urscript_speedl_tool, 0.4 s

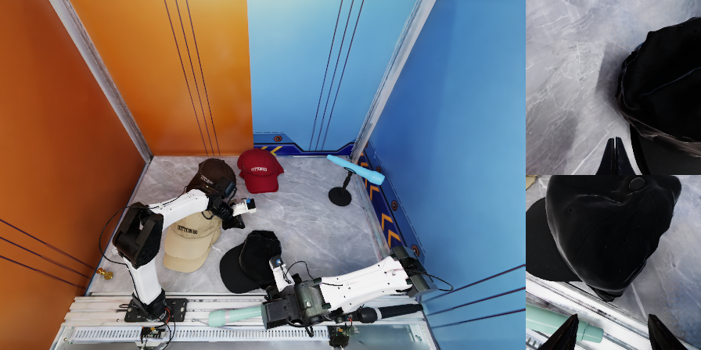R 54 784 190, -25 82 51, 91 1 42, 62. L -88 813 419, 54 84 -10, 19 -23 -96, 3. Camera 891, 0 76 65, 100 0 0

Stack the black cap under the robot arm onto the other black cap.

speedl(in_tool([0.000, 0.001, -0.001, 0.00, 0.00, 0.00]), a=5) # right
rq_move(83) # right
speedl(in_tool([0.002, 0.000, -0.001, 0.00, 0.01, -0.01]), a=5) # left
rq_move(246) # left
